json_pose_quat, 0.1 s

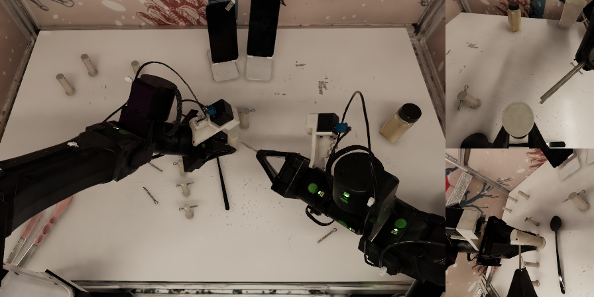R 249 -39 186, 65 70 -31, 21 -56 -80, 3. L 298 24 133, 16 -84 -52, -98 -19 0, 19. Camera 9 30 700, 44 1 -90, 1 -100 -1
{"right": {"position": [0.249, -0.039, 0.186], "rotation": [0.465, -0.806, 0.074, -0.358], "gripper": 0.003}, "left": {"position": [0.298, 0.024, 0.133], "rotation": [0.313, 0.670, -0.556, 0.380], "gripper": 0.019}}

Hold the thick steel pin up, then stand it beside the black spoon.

{"right": {"position": [0.253, -0.035, 0.187], "rotation": [0.466, -0.803, 0.078, -0.363], "gripper": 0.000}, "left": {"gripper": 0.000}}
